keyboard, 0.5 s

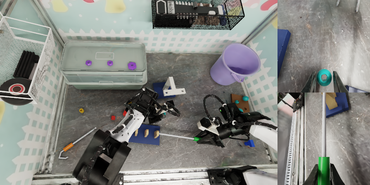R 333 666 56, -73 64 -25, 12 47 88, 19. L 171 697 187, 73 68 8, 18 -7 -98, 25. Camera 750, 6 91 40, 100 -7 0

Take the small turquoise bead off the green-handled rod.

R> x19 L> f17 w1 x25
